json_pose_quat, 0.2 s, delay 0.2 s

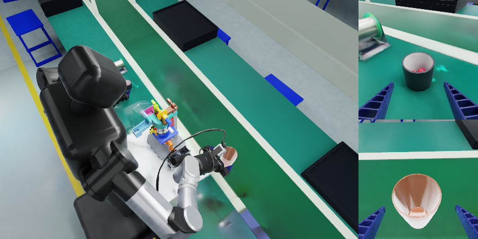R 471 -276 148, 87 -1 -50, -1 -100 0, 102. L 277 499 30, 81 54 -25, 55 -83 0, 75. Camera 26 -536 1228, 29 45 -84, 83 -55 0
{"right": {"position": [0.471, -0.276, 0.148], "rotation": [0.005, 0.866, -0.004, 0.500], "gripper": 0.102}, "left": {"position": [0.277, 0.499, 0.030], "rotation": [0.178, -0.757, -0.228, -0.586], "gripper": 0.075}}

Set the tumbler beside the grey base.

{"right": {"position": [0.487, -0.273, 0.138], "rotation": [0.004, 0.866, -0.004, 0.501]}}
